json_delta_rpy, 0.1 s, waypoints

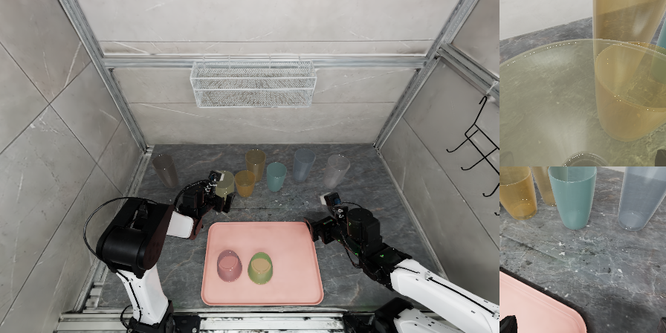R 300 -165 133, 78 37 -50, 43 -91 0, 92. L 441 164 77, 79 -47 -39, -51 -86 0, 92. Camera -46 64 800, 64 0 -77, 0 -100 0

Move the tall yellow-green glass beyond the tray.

{"right": {"position": {"x": 20.1, "y": 19.9, "z": 0.0}, "rotation": {"roll": 2.0, "pitch": -3.8, "yaw": -6.2}}, "left": {"position": {"x": -1.2, "y": -1.0, "z": -1.5}, "rotation": {"roll": 0.0, "pitch": -0.1, "yaw": -0.8}, "grip": 0.95}}
